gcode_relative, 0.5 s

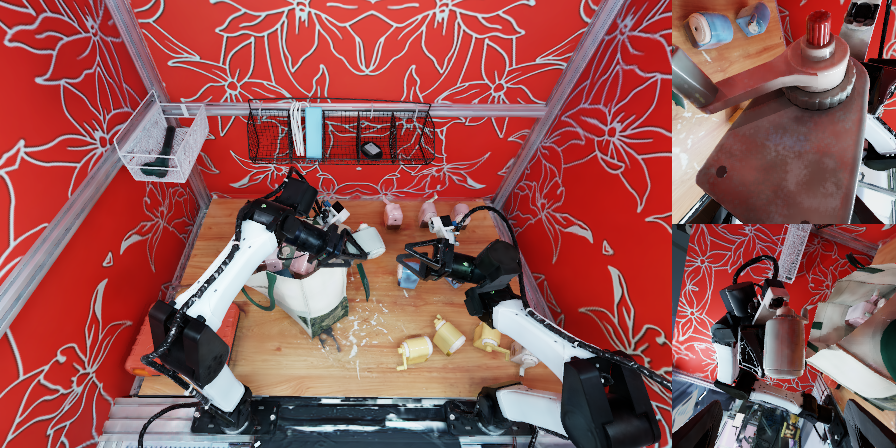R 274 -94 305, 23 97 9, 33 1 -94, 87. L 260 27 305, -11 -85 -51, -24 -47 85, 63. Camera -135 67 880, 65 0 -76, 0 -100 0

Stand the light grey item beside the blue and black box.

T1 G91 G1 X5.5 Y18.2 Z3.4 A0.0 B1.0 C-0.1 S88.2
T2 G91 G1 X1.2 Y-0.8 Z-0.9 A-0.1 B0.1 C-0.1 S22.8
